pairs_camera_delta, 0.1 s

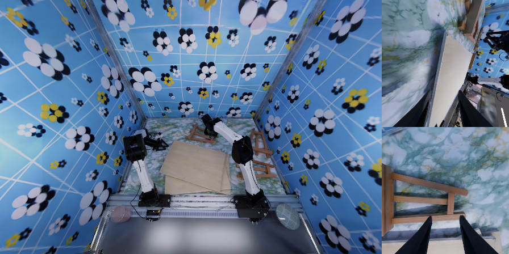R 171 59 991, 16 31 94, 93 26 -24, 50. L -205 165 960, 84 36 41, 55 -56 -62, 47. Camera 905, -3 -64 -77

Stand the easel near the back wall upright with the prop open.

R: position x=+14 y=+13 z=+7 rotation rx=-2.4 ry=+4.4 rz=-0.9 grip=+1 | L: position x=+4 y=-14 z=-11 rotation rx=+1.5 ry=+2.5 rz=-3.6 grip=+1
